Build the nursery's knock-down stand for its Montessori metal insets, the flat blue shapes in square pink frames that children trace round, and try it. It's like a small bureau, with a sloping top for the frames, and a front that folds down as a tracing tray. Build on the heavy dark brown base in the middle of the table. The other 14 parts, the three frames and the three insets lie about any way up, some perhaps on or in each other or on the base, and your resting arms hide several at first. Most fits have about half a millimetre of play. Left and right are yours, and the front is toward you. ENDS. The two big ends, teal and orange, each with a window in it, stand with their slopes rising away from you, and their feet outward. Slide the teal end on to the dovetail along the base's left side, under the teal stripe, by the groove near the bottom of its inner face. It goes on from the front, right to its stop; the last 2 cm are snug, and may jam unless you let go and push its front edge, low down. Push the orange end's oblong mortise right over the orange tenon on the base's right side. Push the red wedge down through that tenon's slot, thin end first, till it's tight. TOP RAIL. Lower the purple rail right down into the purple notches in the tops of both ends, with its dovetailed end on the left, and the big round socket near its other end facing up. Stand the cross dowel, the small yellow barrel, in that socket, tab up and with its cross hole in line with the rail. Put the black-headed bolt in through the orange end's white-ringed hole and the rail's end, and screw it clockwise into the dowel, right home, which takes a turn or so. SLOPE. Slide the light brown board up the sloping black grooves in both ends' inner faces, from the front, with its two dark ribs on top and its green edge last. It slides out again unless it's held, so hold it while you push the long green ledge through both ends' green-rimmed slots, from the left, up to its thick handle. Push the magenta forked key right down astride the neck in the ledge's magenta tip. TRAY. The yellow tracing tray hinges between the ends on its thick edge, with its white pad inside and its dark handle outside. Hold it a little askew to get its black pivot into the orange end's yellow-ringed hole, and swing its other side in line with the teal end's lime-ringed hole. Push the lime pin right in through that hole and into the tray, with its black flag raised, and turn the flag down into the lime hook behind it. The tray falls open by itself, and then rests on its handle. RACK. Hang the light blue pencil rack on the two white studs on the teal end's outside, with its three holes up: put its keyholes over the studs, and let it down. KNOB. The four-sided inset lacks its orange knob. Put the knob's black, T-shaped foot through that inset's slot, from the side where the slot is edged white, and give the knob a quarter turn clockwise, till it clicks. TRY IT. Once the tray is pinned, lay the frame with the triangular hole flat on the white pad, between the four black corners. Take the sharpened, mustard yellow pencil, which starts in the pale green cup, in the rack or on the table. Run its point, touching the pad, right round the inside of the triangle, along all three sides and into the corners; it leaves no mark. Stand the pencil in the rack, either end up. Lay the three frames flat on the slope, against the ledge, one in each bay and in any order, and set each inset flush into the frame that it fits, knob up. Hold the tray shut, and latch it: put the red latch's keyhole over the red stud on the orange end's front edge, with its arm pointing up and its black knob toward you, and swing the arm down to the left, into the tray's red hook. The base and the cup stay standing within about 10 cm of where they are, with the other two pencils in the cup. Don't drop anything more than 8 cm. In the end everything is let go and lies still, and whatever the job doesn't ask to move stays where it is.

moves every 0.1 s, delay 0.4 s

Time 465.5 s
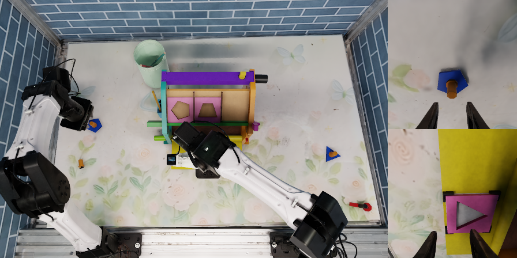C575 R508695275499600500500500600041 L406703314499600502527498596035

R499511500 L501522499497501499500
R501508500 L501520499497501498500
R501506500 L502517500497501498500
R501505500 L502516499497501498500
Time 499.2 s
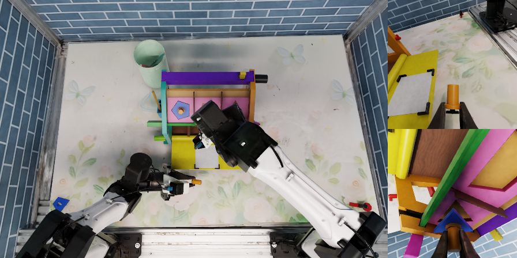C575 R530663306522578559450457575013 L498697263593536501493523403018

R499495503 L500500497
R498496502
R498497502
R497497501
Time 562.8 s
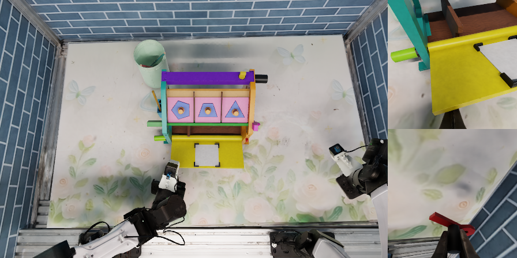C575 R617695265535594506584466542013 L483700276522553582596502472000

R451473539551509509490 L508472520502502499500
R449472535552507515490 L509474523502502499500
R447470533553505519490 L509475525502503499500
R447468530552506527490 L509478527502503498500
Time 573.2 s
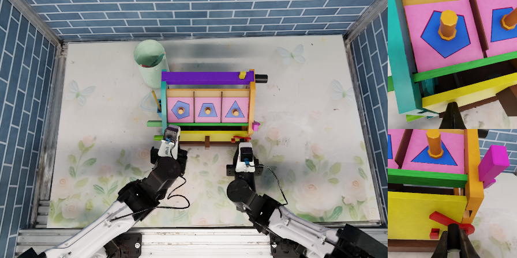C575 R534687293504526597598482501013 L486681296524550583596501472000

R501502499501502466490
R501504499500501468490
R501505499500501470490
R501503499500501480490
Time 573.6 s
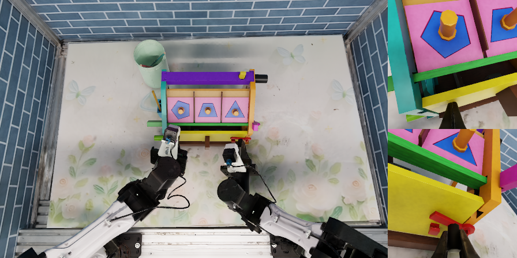C575 R533689293513522597584446501013 L486681296524550583596501472000

R501501499500501488490
R500501498499500492490
R500500500500500500490
hold
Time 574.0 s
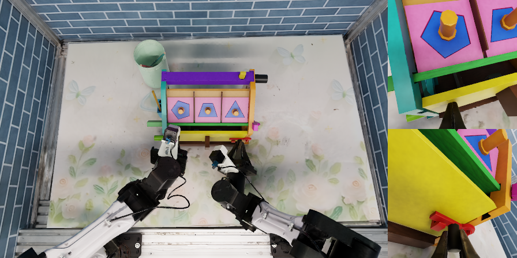C575 R534690293519518597570428500013 L486681296524550583596501472000

hold
R498500499
R498500499500499500514
R499500499500499500513
R499500499500500500511
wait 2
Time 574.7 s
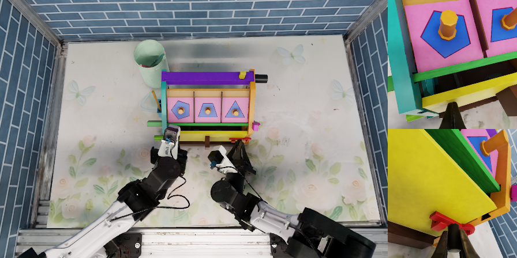C575 R533690293519518597569428500020 L486681296524550583596501472000

R502501499
R502501499
R502501499
R502501499
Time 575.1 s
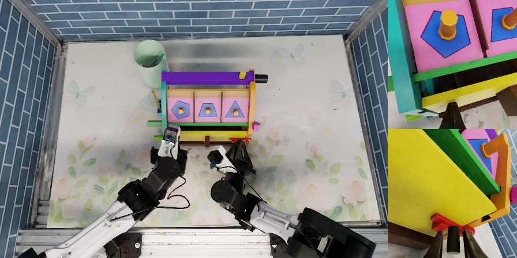C575 R533690293518518597569428500025 L486681296524550583596501472000

hold
hold
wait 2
R501497493500501501500 L497504485499499501500
R501495485501503501500 L495508470498498502500
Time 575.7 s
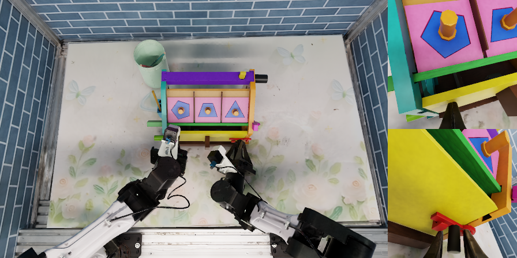C575 R533691293518518597569428500025 L486681296524550583596501472000

R498493477500502501500 L492505459497505503500
R497491473500501501500 L489503455495512504500
R504491477496495499500 L480493468496514503500
R512493480493490496500 L477489478496516502500
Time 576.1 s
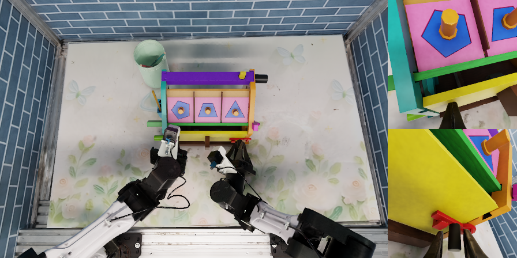C575 R533691291519518597569428500025 L486682294523551583596501472000

R520491488493487497500 L479490485498515502500
R518490493493484497500 L485494485498514502500
R515491494495482497500 L493502484498514503500
R511491493497479497500 L494506485497512503500
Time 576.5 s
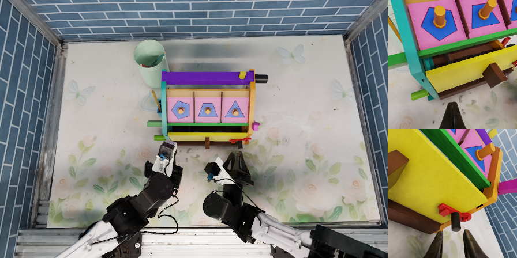C575 R533686282512520597571430506025 L480674284533549580593500462000

R508494490499478497500 L495508487498510503500
R505494490501479497500 L496508489498508502500
R501495491503481497500 L497507490498506502500
R500496492504484497500 L497507492499505501500
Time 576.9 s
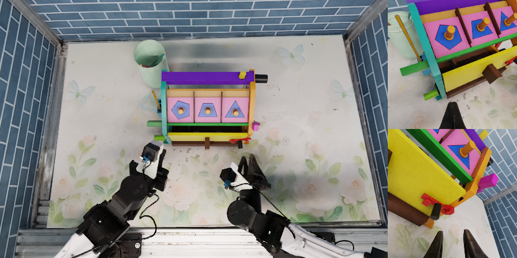C575 R541682279499523597570431518025 L476670282540548578589500454000

R498498493503487497500 L499507493499504501500
R497498494503489497500 L499507495499503500500
R497498496503491498500 L500508495499503501500
R498501497502493497500 L500508495499503501500
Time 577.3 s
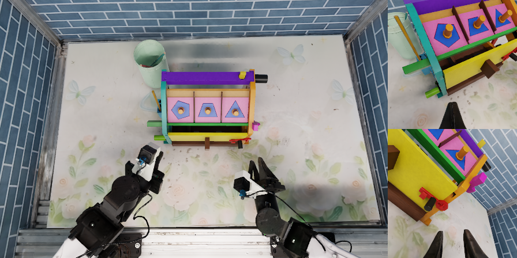C575 R544680276485521597567430525025 L475669281542549576587501451000

R498501497502494498500 L500508495
R498499498502495499500 L500506496
R498500498502496499500 L500502498
R498500499501497499500
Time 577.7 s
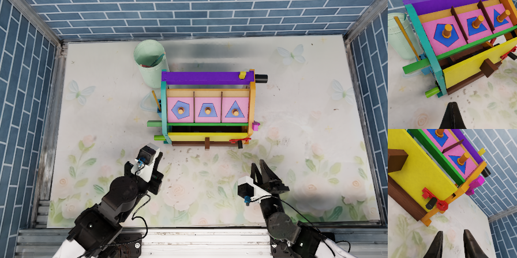C575 R544679275480519596564429528025 L475670280543549575586501450000

R498500499501497500500
R498499499501497500500
R498500499501497500500
hold
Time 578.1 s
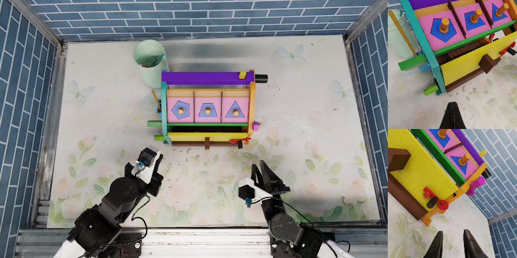C575 R544679275478518596564428528025 L475671279544550574586501448000

hold
R499498500
R499498501
hold
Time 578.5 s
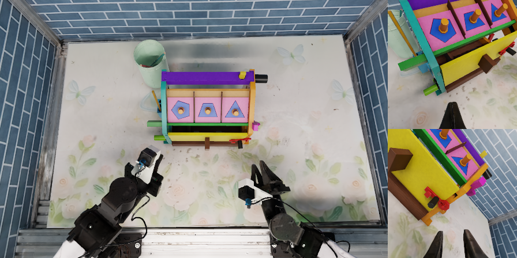C575 R544680275477518596563428529025 L475671279545550574586501448000

hold
hold
hold
hold
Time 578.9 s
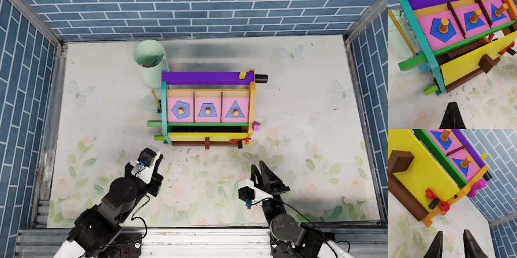C575 R544679275476517595563428529025 L475671279545550574586501448000

L500500500500499500540
L500500500500499500540
L500500500500500500525
hold
hold
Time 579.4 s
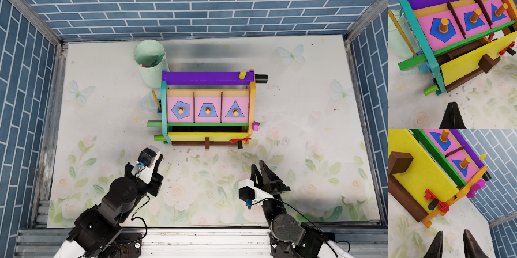C575 R544679275476517595563428529025 L475671279545550574586501448014

hold
hold
hold
hold
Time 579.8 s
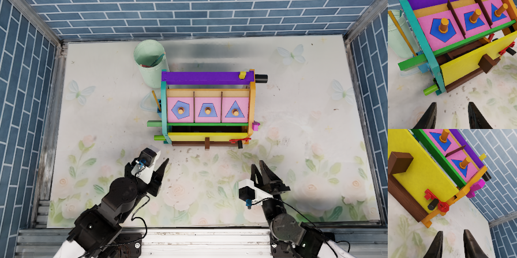C575 R544679275476517595563428529025 L475671279545550574586501448039

hold
hold
hold
hold
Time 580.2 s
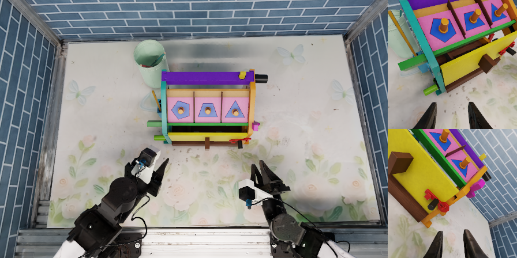C575 R544679275476517595563428529025 L475671279545550574586501448039

hold
hold
hold
hold
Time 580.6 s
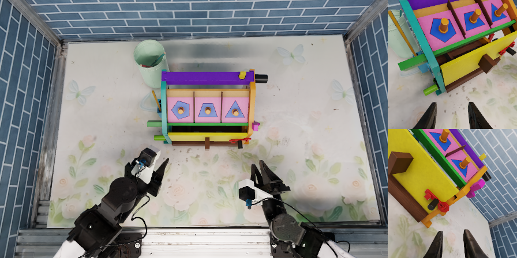C575 R544679275476517595563428529025 L475671279545550574586501448040

hold
hold
hold
hold
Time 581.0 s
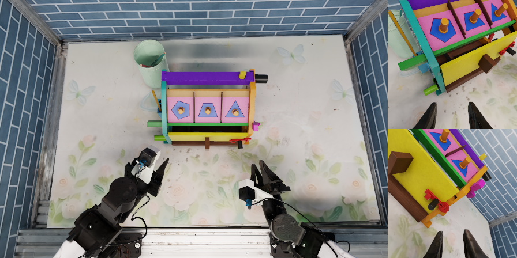C575 R544679275476517595563428529025 L475671279545550574586501448040

done
